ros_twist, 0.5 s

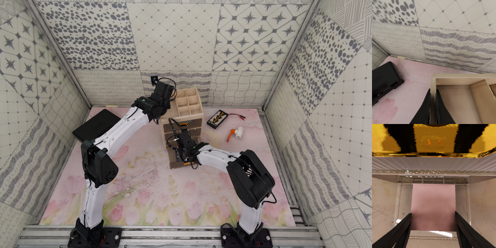R 366 -62 59, 54 12 -83, 22 -98 0, 74. L 530 79 273, 83 19 -52, 22 -97 -1, 9. Camera -114 -55 872, 64 0 -77, 0 -100 1

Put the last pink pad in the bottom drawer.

right_twist: {linear: {x: 0.000, y: 0.001, z: 0.000}, angular: {x: 0.00, y: 0.00, z: 0.00}}
right_gripper: {position: 0.033}
left_twist: {linear: {x: 0.000, y: 0.000, z: 0.000}, angular: {x: 0.00, y: 0.00, z: 0.00}}
left_gripper: {position: 0.003}
